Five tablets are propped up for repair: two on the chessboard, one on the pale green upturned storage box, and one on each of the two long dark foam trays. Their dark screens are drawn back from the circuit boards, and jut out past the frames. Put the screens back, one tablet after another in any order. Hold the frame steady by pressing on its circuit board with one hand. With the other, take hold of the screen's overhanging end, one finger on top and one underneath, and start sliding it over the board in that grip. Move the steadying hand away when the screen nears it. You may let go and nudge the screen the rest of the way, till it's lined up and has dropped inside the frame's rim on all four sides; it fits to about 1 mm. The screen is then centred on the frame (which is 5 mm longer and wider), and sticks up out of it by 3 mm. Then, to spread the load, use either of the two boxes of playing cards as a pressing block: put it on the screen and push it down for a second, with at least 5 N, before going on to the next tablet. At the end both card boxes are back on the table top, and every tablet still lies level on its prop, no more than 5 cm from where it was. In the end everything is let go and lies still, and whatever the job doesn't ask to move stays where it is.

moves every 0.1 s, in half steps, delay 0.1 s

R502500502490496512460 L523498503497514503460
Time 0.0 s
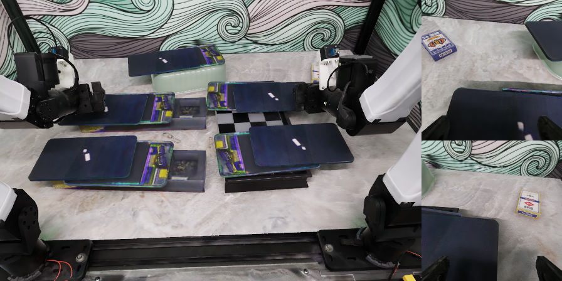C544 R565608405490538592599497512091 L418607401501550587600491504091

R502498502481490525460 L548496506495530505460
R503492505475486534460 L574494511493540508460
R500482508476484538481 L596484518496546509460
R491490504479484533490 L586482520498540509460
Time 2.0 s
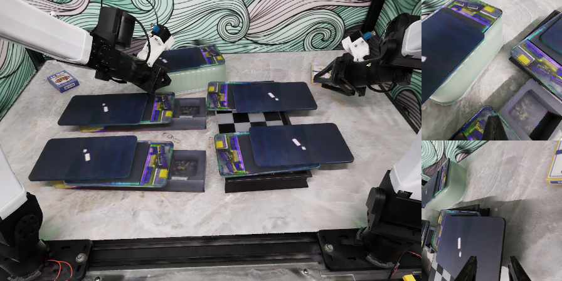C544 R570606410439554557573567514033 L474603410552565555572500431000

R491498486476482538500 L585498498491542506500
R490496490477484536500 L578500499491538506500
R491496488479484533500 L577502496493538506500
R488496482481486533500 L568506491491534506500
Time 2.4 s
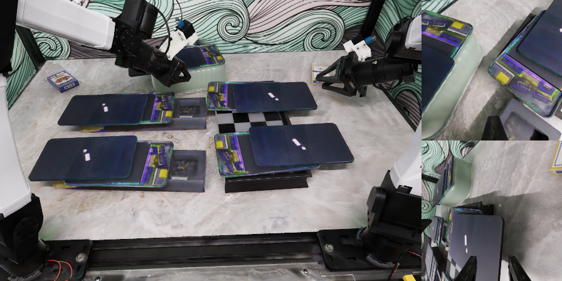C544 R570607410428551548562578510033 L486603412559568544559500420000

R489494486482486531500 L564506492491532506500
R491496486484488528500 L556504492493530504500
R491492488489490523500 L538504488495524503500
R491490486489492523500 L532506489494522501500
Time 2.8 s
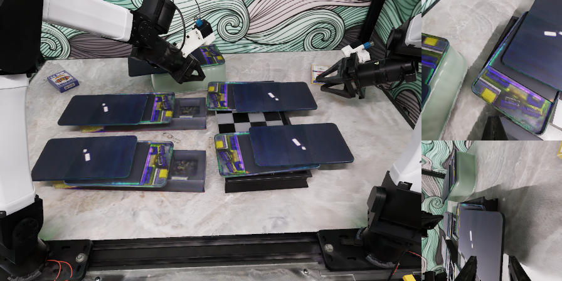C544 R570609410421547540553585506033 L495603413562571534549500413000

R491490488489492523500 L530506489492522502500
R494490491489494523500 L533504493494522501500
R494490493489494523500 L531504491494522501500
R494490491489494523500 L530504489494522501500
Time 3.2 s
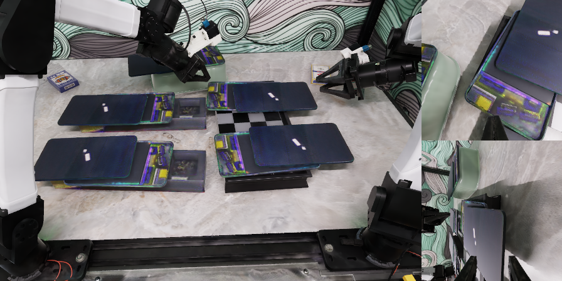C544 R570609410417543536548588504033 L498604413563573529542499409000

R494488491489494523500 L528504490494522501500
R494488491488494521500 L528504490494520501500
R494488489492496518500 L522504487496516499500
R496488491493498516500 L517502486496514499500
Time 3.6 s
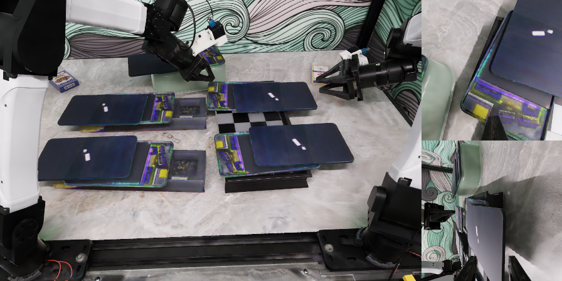C544 R569609410414540532543590501033 L501605413563574524536499407000

R496488491495500513500 L514502487496510499500
R497488495497500513500 L512500491496508499500
R497488497496500511500 L513500493497508497500
R497490497498500509500 L515498493497508497500
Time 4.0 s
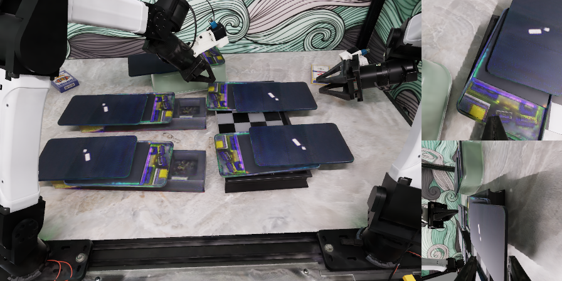C544 R569609409413538531540591500033 L501605412563574522534498406000

R497494497499500506500 L511500494497506497500
R500496498 L507500494
L503498497
hold
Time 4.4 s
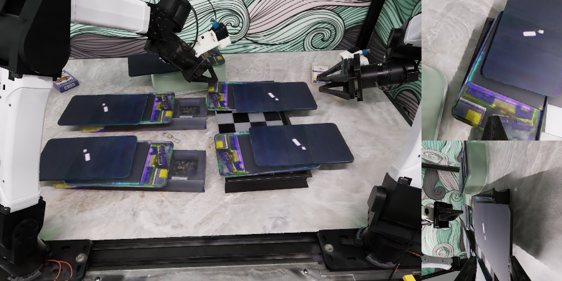C544 R569608409412535531537593500033 L502605412565574519532497405000

hold
hold
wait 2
R502520500499502515500 L502528500
R504536499501502531500 L505556495
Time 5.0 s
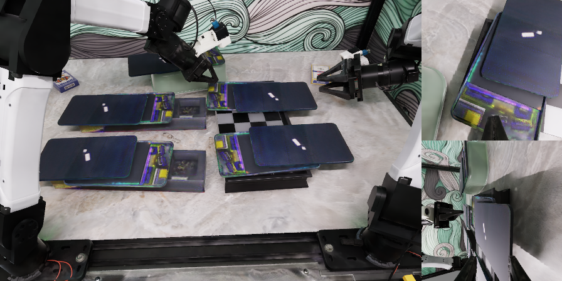C544 R569608409411535531536593500033 L503605411565574519531496405000

R500544498500502529500 L505566495
R493538497500500520500 L503568493
R475508497504500509500 L497550497
R463494498505500505500 L493536497
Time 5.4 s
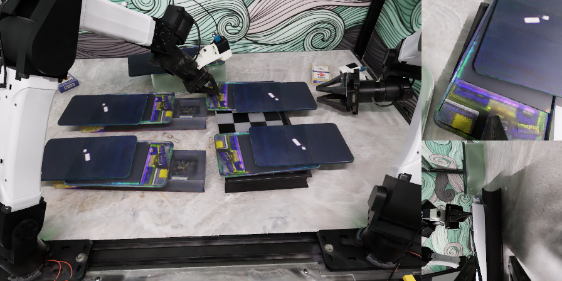C544 R570616409408525531525597497033 L503614410565574517531495405000

R458494497 L493524495
R458482503506498499500 L490524492
R473474510510500498500 L485524489497496507500
R488474509510500498500 L483524489495496507500
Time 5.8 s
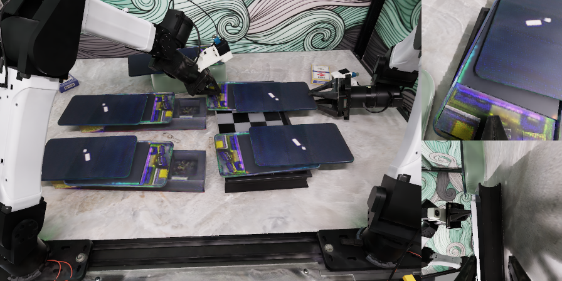C544 R564618407408523531523597496033 L505614411568571519530498405000

R495480505506502499474 L483524487495496507500
R497482503504500499474 L483524489495496507500
R494482501504500499487 L483524489493496508500
R496488499 L483524489493496508500
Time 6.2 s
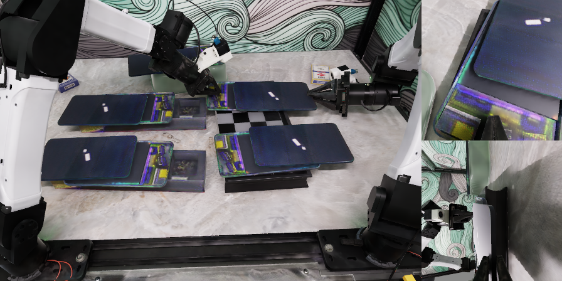C544 R563616409408521532521598498008 L505614411568570520530499404000

R495494497501500494500 L485524489492496508500
R496498499501500494500 L487522488493496508500
L488520490492498508500
L488520490492498508500
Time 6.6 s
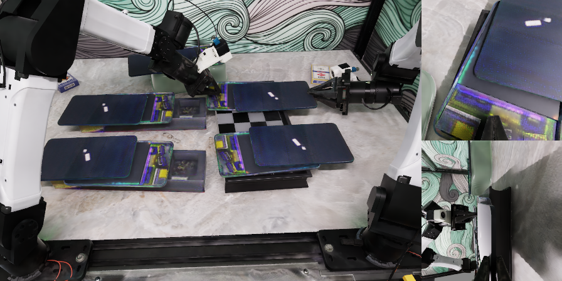C544 R563614408408522532522597498007 L505614411568570521530500404000

R496502501495502497500 L488520490492498508500
R492500502491506498500 L490518490492498508500
R486500503491508498500 L490518490493498508500
R483502508493508497500 L490518490493498508500
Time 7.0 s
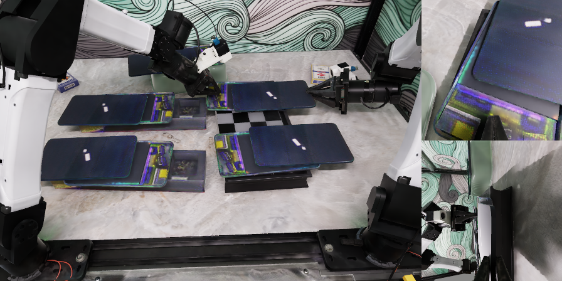C544 R562614408408522533523597497007 L504614411568570521530500405000

R488504511495506497500 L490518492493498506500
R488506513498506498500 L490518492493498506500
R490508512498508498500 L490518492493498506500
R493508508498508498500 L492518490493498506500
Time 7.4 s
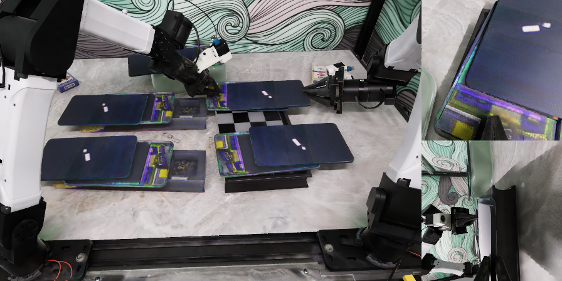C544 R559613408409523534522597494007 L504614411568570521530500405000

R492506510499508496500 L492518492493498506500
R490506512499508496500 L492518492493498506500
R494506511499506496500 L490518492493498506500
R499506513499506496500 L490518492493498506500
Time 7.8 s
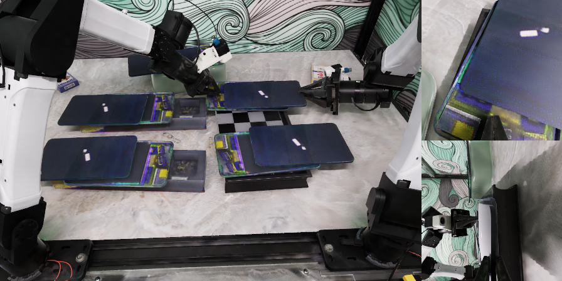C544 R557613408410523536522597493007 L504614411568570521530500405000

R505506511 L490518492493498506500
R506508507499504496508 L492518492493498506500
R508508507 L492518490493498506500
R507508505 L492518490493498506500
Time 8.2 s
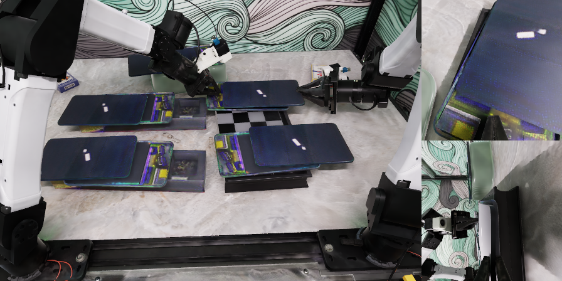C544 R556613409410523537522597493007 L504614411568570521530500405000

R507508505 L490518492493498506500
R505506505 L490518492493498506500
R505506503 L490518492493498506500
R502504502 L492518492493498506500
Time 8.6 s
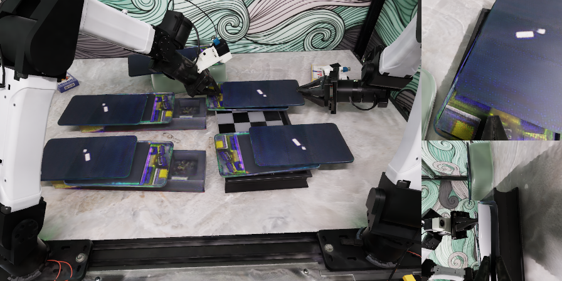C544 R556613409410523537522597493007 L504614411568570521530500405000

R502504502 L492518492493498506500
R500504502 L492518492493498506500
L492518492493498506500
L490518492493498506500
L495492495498498502500
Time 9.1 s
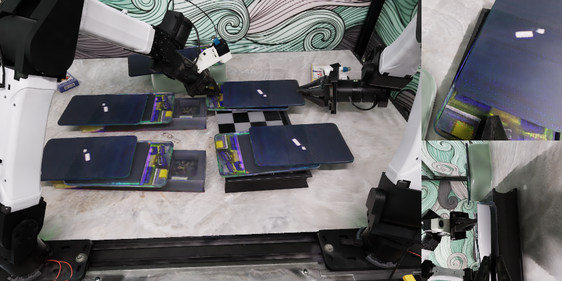C544 R556614409410524538523597493007 L504614411568570521530500405000

R498502500 L498466498503500497500
R494502501 L502442502509500494500
R490504502 L510418508515502486500
R484504501 L515420513517502484500
R477504499 L520422518519504482500
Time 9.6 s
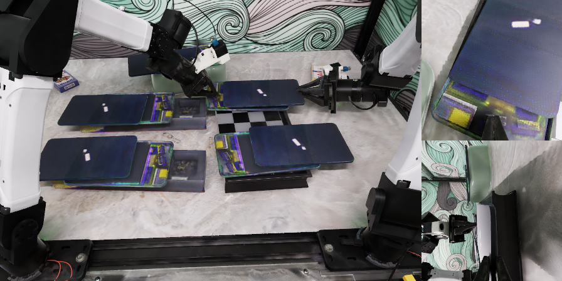C544 R556614410411524539524597493007 L502614409564574520532498405000

R477504497 L525422523520504481500
R479502496 L528422525520504479500
R483500498 L528422525520504479500
R487498497 L528422527520504479500
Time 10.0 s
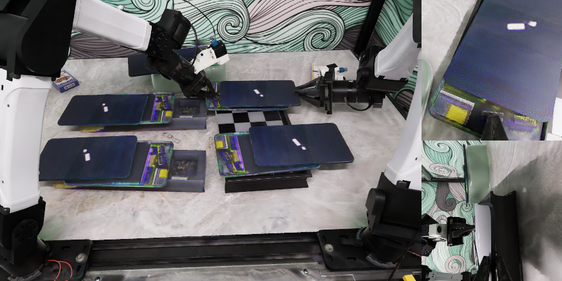C544 R554615410411525539524597493007 L501614408563575520532498405000

R490498494500498502525 L524426524519504482500
R492498493500498502525 L519432522517504484500
R516494490501496506515 L515444521514504487500
R539488490504496507500 L512456518510504490500
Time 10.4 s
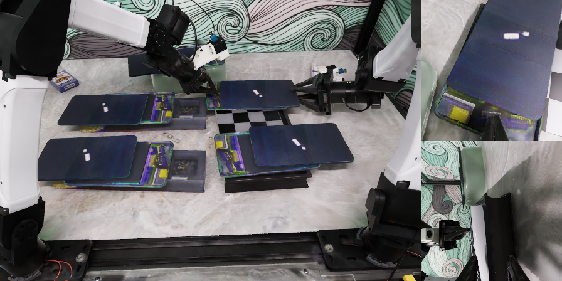C544 R554617411413528540526596491032 L501611408565574521532498405000

R539486492504494507500 L512462518508504490500
R531490493497502497500 L510464518508504492500
R510498488486506485500 L507464521508504492500
R503502487480512474500 L505468521507504492500
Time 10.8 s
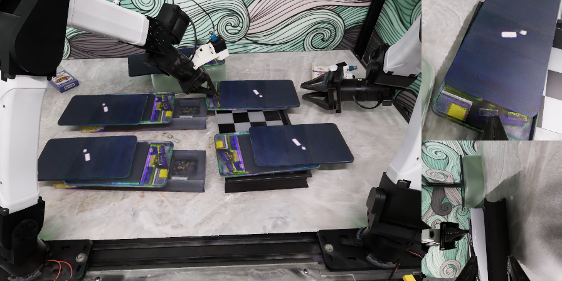C544 R561616411415530542529595491032 L501611407564575519532496405000

R506494490480516465500 L502470520507504494500
R511492494479518462500 L502474520507504494500
R515500493475520460500 L504478518505504495500
R516508490471522461500 L506478519507504494500
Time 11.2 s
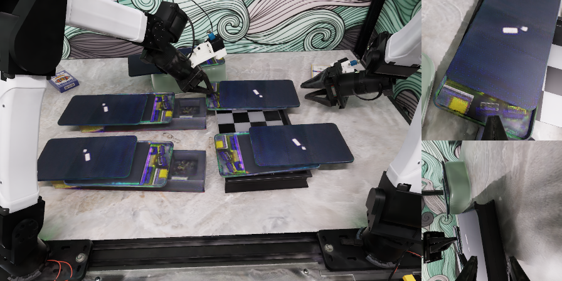C544 R562615411425549545545587481032 L499611407562576517533494406000

R518508490471524461500 L511476520511506494500
R521502495473524459468 L513476522510506492500
R522496499477524458468 L513476524512506491500
R523494503479524458487 L516476525512504491500
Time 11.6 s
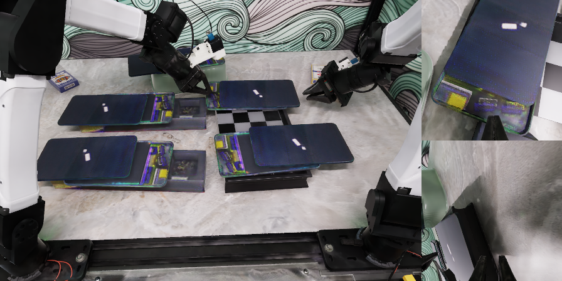C544 R564617410443569544560572465007 L498611406562577516533493406000

R523496501479526458500 L516476525512504491500
R516496499476526456500 L513480524512504491500
R510496498476526456500 L510488518509504494500
R506494499478528456500 L506498511505502495500
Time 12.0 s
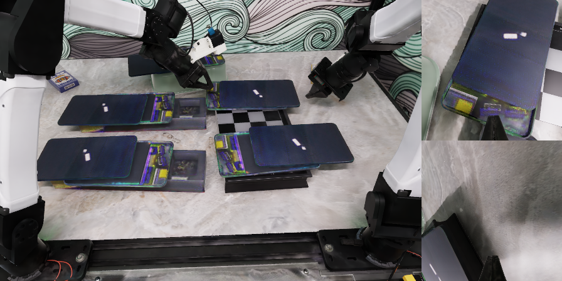C544 R565618410465584541570553451000 L499607409564575518531496405000

R507496496478528456500 L505502505
R509500494476530456500 L502508502
R510506492474530455500 L500512498
R514514487472530455500 L499514496
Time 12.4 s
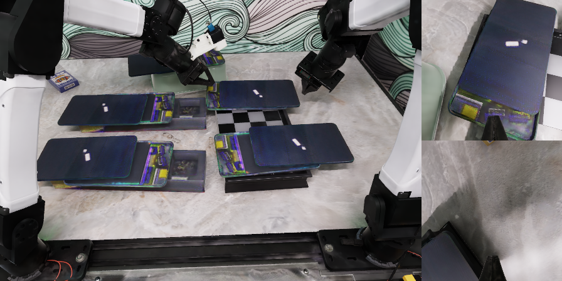C544 R563616411488592537573533441000 L500606410566573519531498405000

R517518482469530453500 L497512497
R520514479474524467500 L497510495
R520510481483518477500 L497506495
R520508479487512488500 L497506497
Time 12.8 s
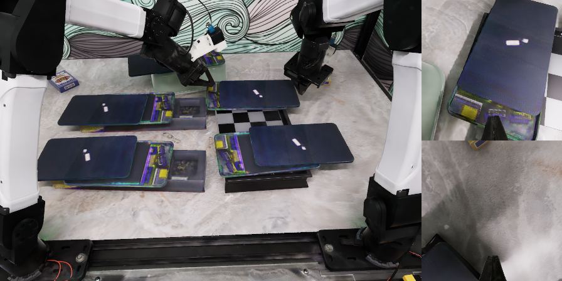C544 R562617411509596528571513431000 L500607410566573519531497405000

R515506484490508492500 L497506497
R510506490493504495500 L499506496
R508506492493502497500 L497506497
R505506495494502499500 L499504496
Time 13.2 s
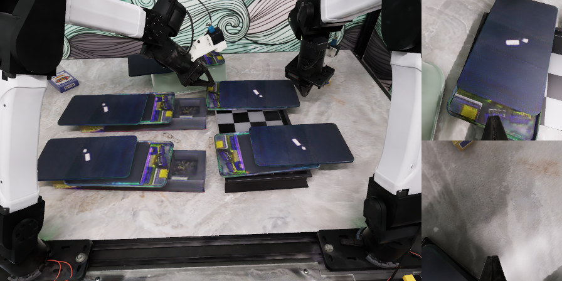C544 R563617410514596525569509429000 L500607410566573519531497405000

R503504497 L500502498
L500502498
hold
hold
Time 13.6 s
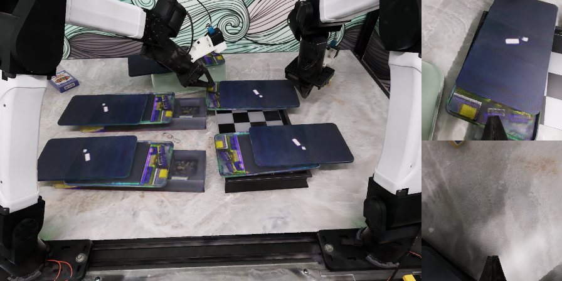C544 R564618409514596523569507428000 L500607410566573519531497405000

hold
hold
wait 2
R493500522
R487498544
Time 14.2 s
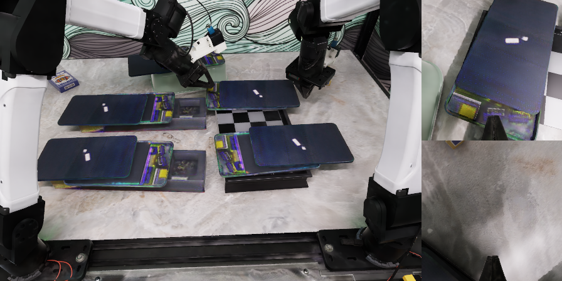C544 R564617409514596522569506428000 L500608410565573519531497405000

R486500540
R487504517
R488504492
R488502492
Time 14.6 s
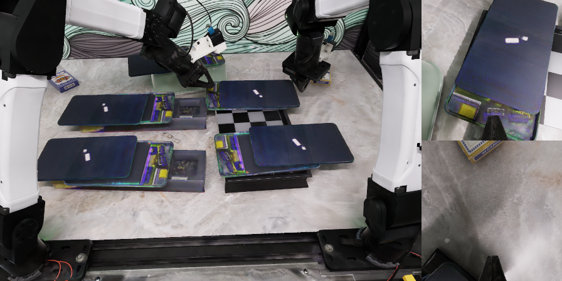C544 R563617415514596523569508428000 L500608410565573519531497405000

R489502496
R485502497
R473500498
R461502498
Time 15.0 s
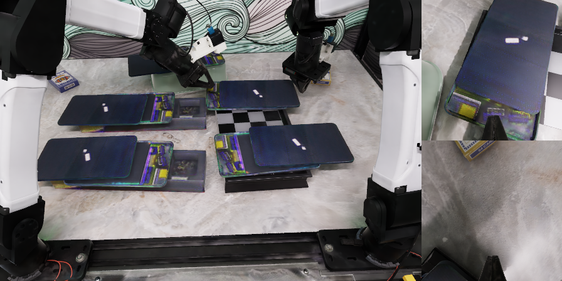C544 R563617415514596523568507427000 L500608410565573519531497405000

R457502499
R459504499
R462506496
R466508493
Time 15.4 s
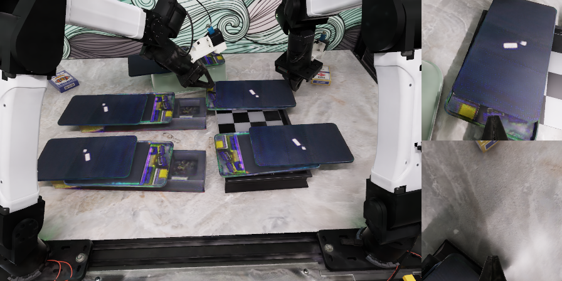C544 R558616416514596524568508427000 L500608410565573518531497405000

R470508492
R472510492
R472510492
R469510490
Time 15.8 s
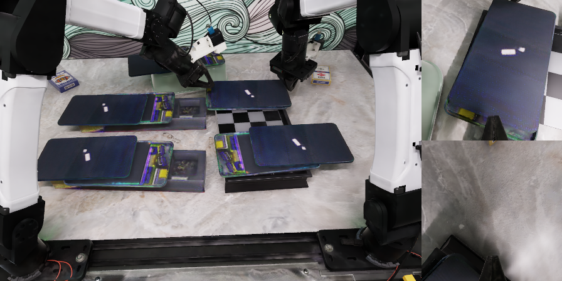C544 R555616416515596524568507427000 L500608410565573518531497405000

R467510491
R469510490
R476510491
R481510490
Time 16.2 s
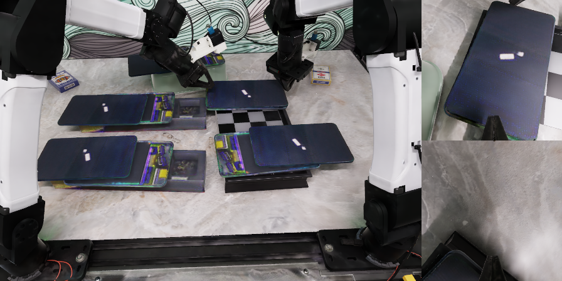C544 R553616416516596524568507427000 L500608410565573518531497405000

R484510491
R484508491
R484508491
R486508493
R486508493
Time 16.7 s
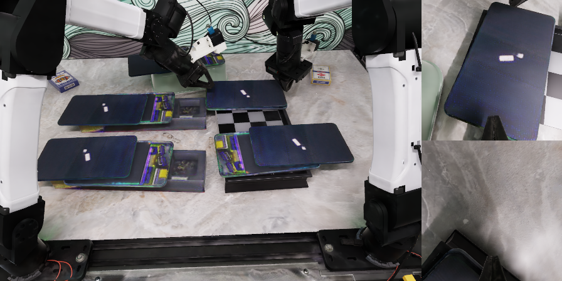C544 R552616416516596524568507427000 L500608410565573519531497405000

R490508494
R491508496
R493506495
R495506497
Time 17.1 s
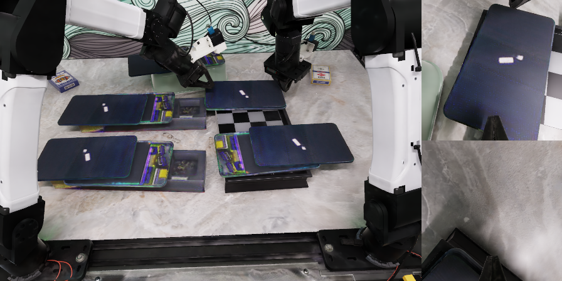C544 R551617415516596524568507427000 L500608410565573519531497405000

R497504497
R498504498
hold
hold
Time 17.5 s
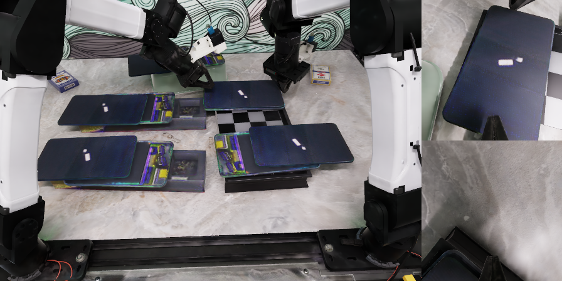C544 R551617415515596523568507427000 L500608410565573519531497405000

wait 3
R516470499
R531442499
R531422501503484495500
R528408506508468492500
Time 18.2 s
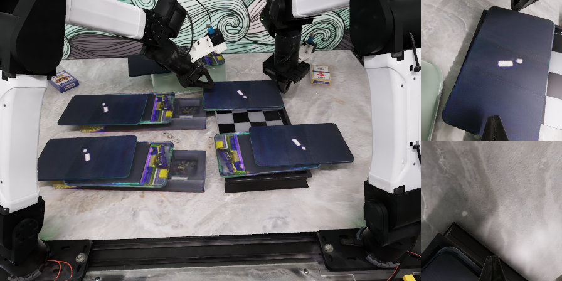C544 R550616414513597520569505428000 L500608410565573519531497405000

R547412529510462492500
R565416553514462491500
R561432552513474493500
R566454557512478491500
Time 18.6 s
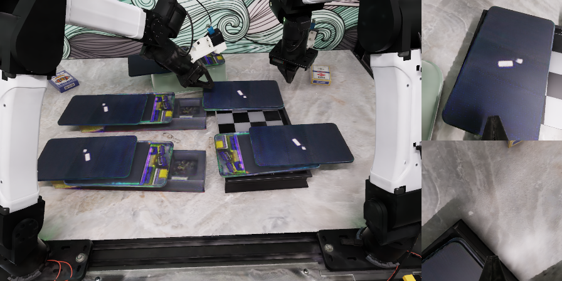C544 R555608417511597523580505440000 L500608410565573519531497405000

R564474560507476492500
R571482571506476490500
R562486558505482493500
R567486555506482490540
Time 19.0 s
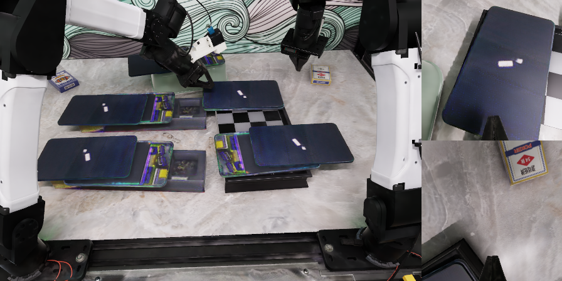C544 R562606426509596527586506449000 L500608410565573519531497405000

R566486557507480492540
R573488572508476492540
R565488555507482492540
R569494553506482490540
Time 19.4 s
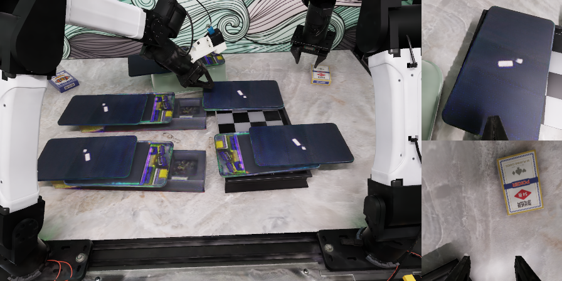C544 R570608435507596528590506457056 L500608410565573519531497405000

R562496550504482491525
R562496558507482492508
R560498550507484492500
R551496530505488493500
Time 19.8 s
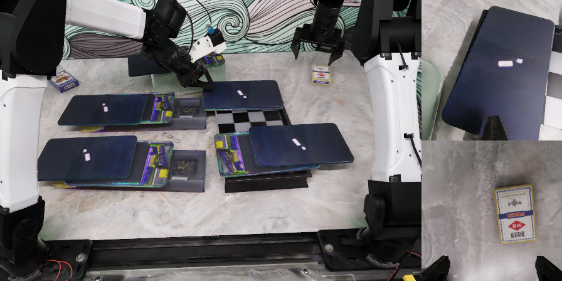C544 R576610444506595530594505465090 L500608410565573519531497405000

R544494523505488493500
R538492523505488493500
R537492527507490492500
R540496522507492494500
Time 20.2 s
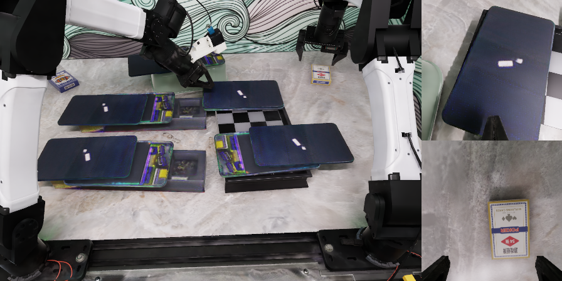C544 R579613447505595530596504471090 L500608410565573519531497405000

R539496518505492495500
R539492520507494494500
R538490523509494494500
R535492521507494494500
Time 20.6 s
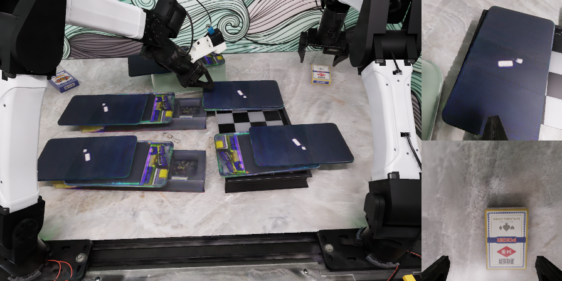C544 R582615448504595530597503475090 L500608410565573519531497405000

R533488519509496494500
R531484518509498494500
R529482512507500494500
R529482512507502494500
